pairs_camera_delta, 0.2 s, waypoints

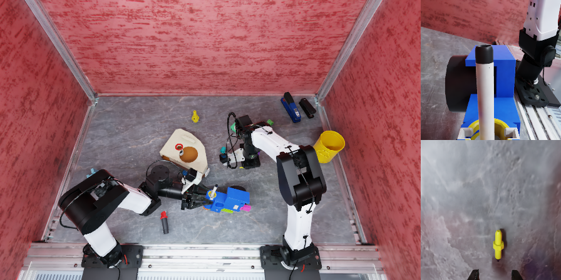R 150 102 979, 1 53 85, -10 -84 53, 20. L -3 196 817, 98 19 1, -12 65 -75, 36. Camera 924, -1 -52 -85

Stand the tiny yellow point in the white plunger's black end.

R: position x=-2 y=+4 z=+10 rotation rx=+1.0 ry=-0.1 rz=+0.0 grip=-1 | L: position x=+0 y=+0 z=+0 rotation rx=+0.1 ry=+0.0 rz=+0.0 grip=-36
